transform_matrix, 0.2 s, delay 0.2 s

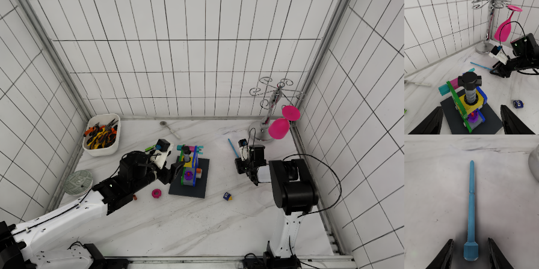R 452 -245 19, 71 22 -67, 30 -96 0, 43. L 306 36 253, 71 -61 -34, -66 -75 -2, 67. Camera -126 -65 893, 65 0 -76, 0 -100 -1
right matrix: 0.641 0.296 0.709 0.452 0.197 -0.955 0.220 -0.245 0.742 -0.001 -0.670 0.019; gripper: 0.043
left matrix: 0.247 -0.657 0.713 0.306 -0.234 -0.754 -0.614 0.036 0.940 -0.016 -0.340 0.253; gripper: 0.067

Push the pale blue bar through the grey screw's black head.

right matrix: 0.640 0.296 0.709 0.452 0.197 -0.955 0.220 -0.245 0.742 -0.001 -0.670 0.019
left matrix: 0.239 -0.648 0.723 0.305 -0.225 -0.761 -0.608 0.039 0.945 -0.017 -0.328 0.258
